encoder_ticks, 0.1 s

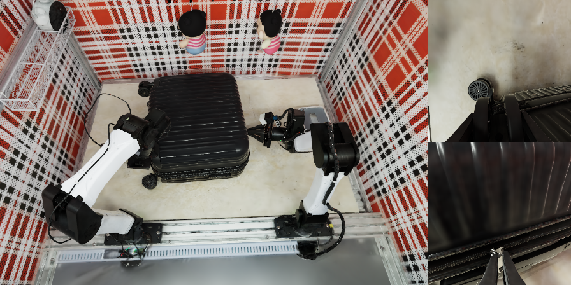R joints 1 109 41 36 -74 -29, 359 -140 106, 24 96 -14, 97 -24 -4, 8. L joints -28 76 70 -85 -23 -119, 212 265 187, 17 35 -92, 99 -3 17, 46. Camera -166 17 930, 50 -1 -86, -4 -100 -1
2058,3283,2512,2456,1208,1716,8,1731,2916,2848,1084,1790,699,46

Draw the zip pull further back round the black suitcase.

2057,3289,2525,2441,1209,1703,0,1731,2916,2848,1084,1790,699,1
